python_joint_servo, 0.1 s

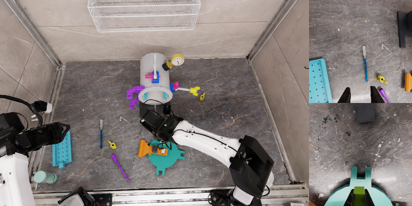R joints 53 109 79 -50 15 58, 272 -27 65, 29 -5 -96, -14 -99 1, 12. L joints 32 66 62 -63 29 20, 260 364 205, 55 -25 -80, 0 -95 30, 24. Camera 33 30 838, 45 -2 -89, -4 -100 0
right.servo_j([0.917, 1.908, 1.372, -0.877, 0.266, 1.020])
right.gripper.move(0.012)
left.servo_j([0.563, 1.152, 1.081, -1.098, 0.512, 0.346])
left.gripper.move(0.024)

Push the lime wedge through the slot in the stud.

right.servo_j([0.909, 1.922, 1.352, -0.853, 0.240, 1.043])
right.gripper.move(0.000)
